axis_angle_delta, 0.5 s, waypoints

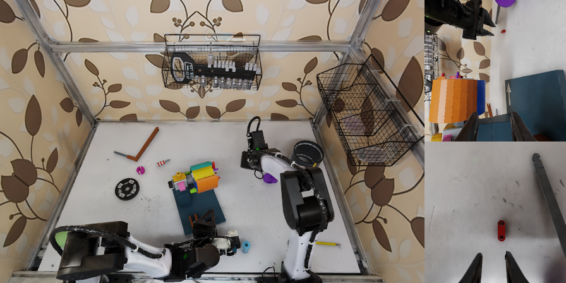R 453 -213 60, 51 6 -86, -9 -99 -13, 25. L 199 -55 105, 94 -26 -23, -26 -5 -97, 34. Camera -112 -78 901, 63 3 -78, 2 -100 -2

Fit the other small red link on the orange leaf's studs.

right position: -0.1 -0.6 -1.0; rotation: -0.97 0.18 0.13 6.4; gripper: 2.6
left gripper: 3.4
